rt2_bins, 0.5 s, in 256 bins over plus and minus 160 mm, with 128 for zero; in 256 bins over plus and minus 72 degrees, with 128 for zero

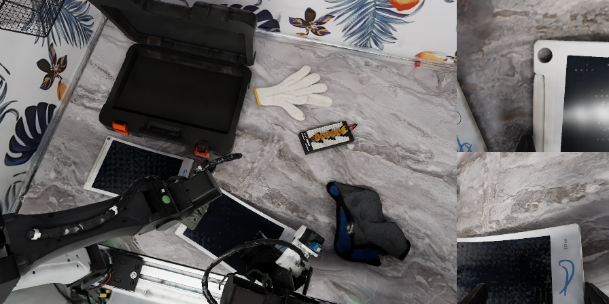R 131 -79 82, 63 9 -77, -32 -87 -37, 80. L 188 130 14, 21 -5 -98, -34 -94 -2, 0. Camera 93 9 752, 32 8 -94, 23 -97 0

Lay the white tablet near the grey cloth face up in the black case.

0 128 128 142 132 128 129 36 128 128 128 128 128 128 255
